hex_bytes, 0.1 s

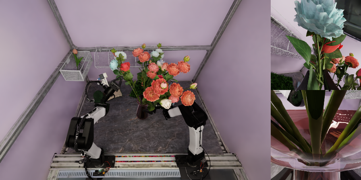R 57 742 467, -100 1 -5, -5 4 100, 76. L -102 514 544, 63 -41 66, 31 -64 -70, 22. Camera 878, -1 76 65, 100 1 0

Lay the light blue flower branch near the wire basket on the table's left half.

800800800800800800A11800800800800800800C0F
